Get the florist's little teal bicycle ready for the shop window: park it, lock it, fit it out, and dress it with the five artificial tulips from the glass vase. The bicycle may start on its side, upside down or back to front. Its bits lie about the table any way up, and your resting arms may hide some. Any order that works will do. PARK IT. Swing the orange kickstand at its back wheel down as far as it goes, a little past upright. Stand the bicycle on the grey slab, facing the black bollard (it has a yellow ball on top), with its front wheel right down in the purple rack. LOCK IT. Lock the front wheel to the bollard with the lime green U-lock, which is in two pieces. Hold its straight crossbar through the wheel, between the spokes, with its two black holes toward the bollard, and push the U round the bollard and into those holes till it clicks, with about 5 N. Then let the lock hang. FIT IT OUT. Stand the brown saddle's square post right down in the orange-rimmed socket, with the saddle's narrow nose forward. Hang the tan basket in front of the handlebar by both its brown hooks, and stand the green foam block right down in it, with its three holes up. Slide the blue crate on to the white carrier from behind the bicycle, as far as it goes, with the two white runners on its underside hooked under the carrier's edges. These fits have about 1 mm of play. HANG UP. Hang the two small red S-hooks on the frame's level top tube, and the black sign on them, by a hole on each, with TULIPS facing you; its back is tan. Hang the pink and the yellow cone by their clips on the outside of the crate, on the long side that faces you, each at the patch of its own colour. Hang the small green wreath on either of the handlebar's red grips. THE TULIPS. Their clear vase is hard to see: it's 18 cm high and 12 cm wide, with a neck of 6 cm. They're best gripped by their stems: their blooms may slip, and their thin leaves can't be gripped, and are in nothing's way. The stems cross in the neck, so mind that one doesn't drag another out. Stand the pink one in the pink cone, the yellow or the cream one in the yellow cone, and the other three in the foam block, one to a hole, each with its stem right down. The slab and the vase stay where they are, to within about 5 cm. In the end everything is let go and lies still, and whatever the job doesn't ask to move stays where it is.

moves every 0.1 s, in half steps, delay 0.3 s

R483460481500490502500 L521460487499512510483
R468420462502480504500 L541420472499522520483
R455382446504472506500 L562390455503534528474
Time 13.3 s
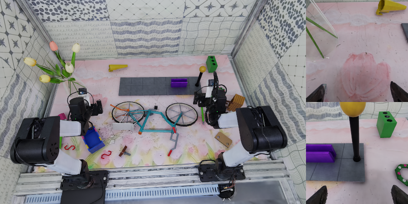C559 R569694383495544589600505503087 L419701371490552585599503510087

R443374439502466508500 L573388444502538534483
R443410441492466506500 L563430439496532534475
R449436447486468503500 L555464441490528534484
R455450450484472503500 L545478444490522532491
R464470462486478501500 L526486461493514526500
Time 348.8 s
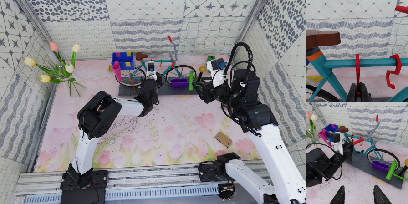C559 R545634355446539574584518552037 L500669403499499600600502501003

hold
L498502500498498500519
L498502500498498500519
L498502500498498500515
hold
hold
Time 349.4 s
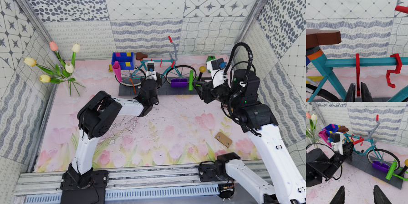C559 R545634355446539574584518552037 L500670403499500600600501501014

L500496500
L501494490
L501494482
L499494474
L500484468
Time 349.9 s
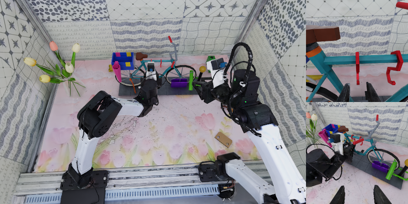C559 R545634355446539574584518552037 L500671403499501600600502501021

L504472462506500496500
L504458464508500492500
L502446470510500491500
L499440476513500489500
L499444478512500491500
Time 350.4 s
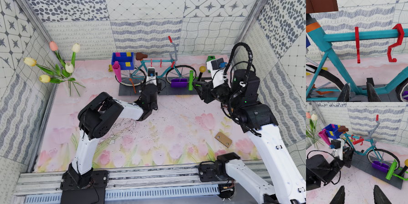C559 R545634355446539574584518552037 L499677398498505600600506501021

L499450476510498491500
L501454476510498493500
L501452480508500492500
L501452486510500491500
L498452492510500491500
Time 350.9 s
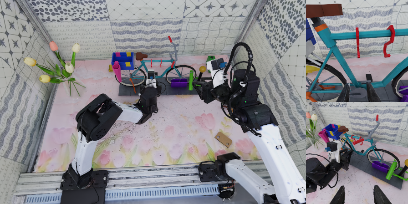C559 R545634355446539574584518552037 L499676394498505600600506502021

L500454494510500493500
L500456494508500492500
L500458494508500492500
L502460496508500494500
L502474496506500496500
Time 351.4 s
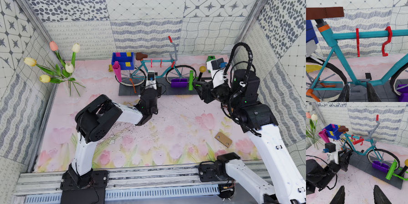C559 R545634355446539574584518552037 L499675392498504600600505502021

L502490498
L502502500
hold
hold
hold
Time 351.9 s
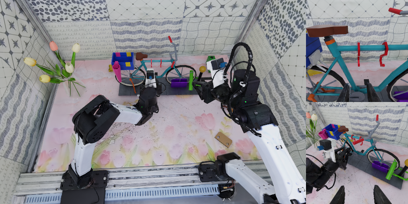C559 R545634355446539574584518552037 L500669392498500600600501502021

hold
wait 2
R516526491494498494512 L481490487494504500500
R531550480489494485512 L461478472490510497500
R542574468481490479507 L446466457486514497500
R526568467483488481500 L463464470490514493500
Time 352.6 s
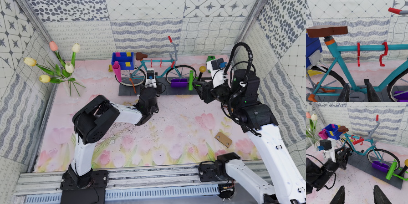C559 R545634355446539575584518552040 L499669392498500600600502502021

R520582461477484481512 L463472474488514493500
R524590457475482479511 L461492472484516499500
R535602452471482477506 L450500459478520503500
R524586459475484481500 L463496472484516499500
R518588455475482481511 L463488470484516497500
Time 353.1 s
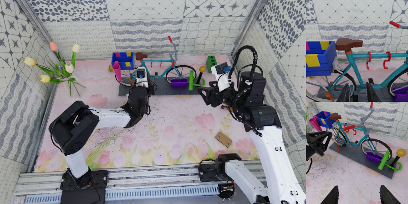C559 R553641352450548572585512552057 L491660384504503600600499496021

R522590453473480481510 L464496466480518499500
R533602450471480478505 L452502458476520501500
R524584457475484483500 L464500468482516499500
R518584453475482485500 L466500466482518499500
R523586451473480483500 L466512462476520503500
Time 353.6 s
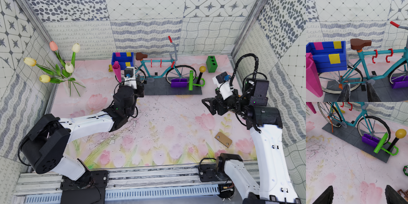C559 R561653347455562564584506554070 L481654377512510599599498488021

R533598446469482480500 L454508456474522503500
R523578451475484485500 L466504464480518501500
R521580449475484485500 L470506462478518501500
R527582447473484483500 L470518458474520503500
R537596444469484478500 L456510454472522503500
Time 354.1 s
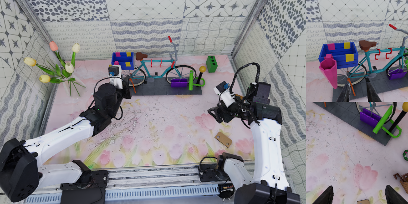C559 R569666343460575553581503558070 L471646370520515597598495481021

R525578449473486485500 L468502462478518499500
R525578447473486483500 L470494460478520499500
R529578445473486483500 L472490459478522499500
R535588442469486480500 L462482454478522497500
R525576449471488484500 L472480459484518497500
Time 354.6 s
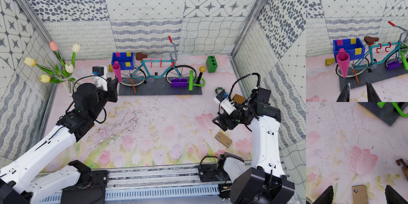C559 R576677338466584542578499563070 L461643363527523593596493474021

R520564455477486487500 L484484461484520497500
R518554459481488487500 L490496467482520499500
R518554459481490489500 L485496471484518499500
R512550461480492491500 L489490471488516499500
R508544464480492495500 L493488474490516497500
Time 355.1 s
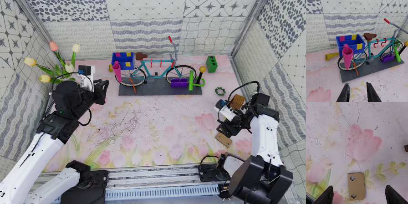C559 R583688333475592531574498567070 L453639356534530589594489468021

R504538466482494497500 L497488478492514498500
R502536466484494499500 L497488482494512498500
R498534464484494499500 L497488482494512498500
R496534464484494499500 L495486484496510498500
R496534464482496499500 L495482484496510498500
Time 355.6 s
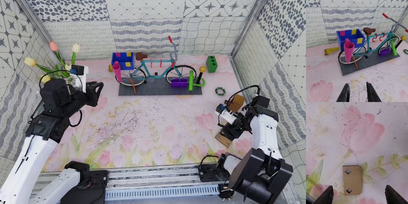C559 R587693331480595526572496569070 L449637353538535585592487464021

R494530466484496501500 L501486488498508498500
R492526468484498503500 L503488490498508498500
R488522469486498505500 L504490492500506498500
R486520469486498505500 L502490496
R484520469488498505500 L502488496
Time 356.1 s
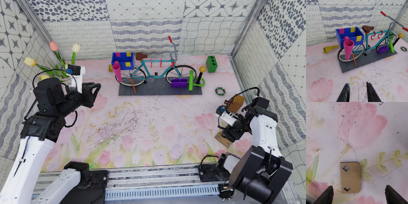C559 R589696330484596524571495571070 L448636351541537583591486462021

R484520469488498505500 L502488498
R485516473490498505500 L502490498
R491508482492498504500 L502492500
R493502488494498504500
R496502492
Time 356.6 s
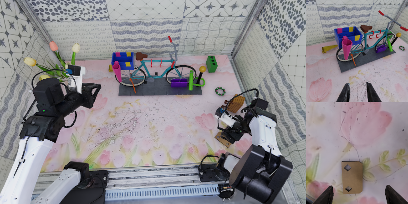C559 R589698328483596521570497571070 L448636350542537583591485460021

R496500496
hold
hold
hold
hold
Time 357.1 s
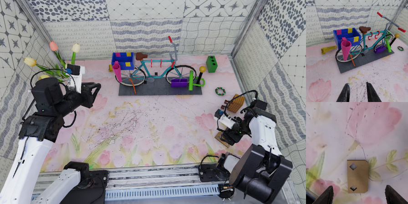C559 R587698326482597518570500572070 L448635350543537582590485459021

R498516504
R496534504500502502500
R494544506
R495544510
R497536520506502500500
R499530522508502498500
R499522520508502498500
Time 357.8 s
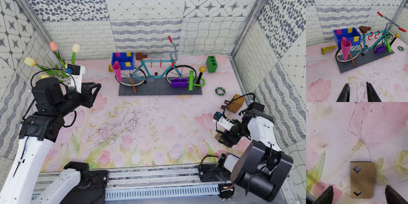C559 R586703324480597515570504571070 L448635350543537582590485459021

R497516520508502498500
R497516518506502498500
R495518516
R495516512
R497514512
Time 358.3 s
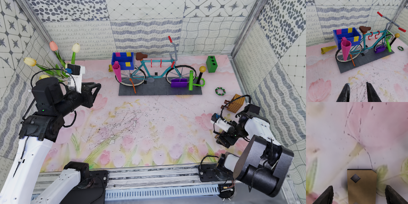C559 R586709326480597516570503571070 L448635350543537582590485459021

R497512512
R497510510
R498506508
R500504508
R498504506
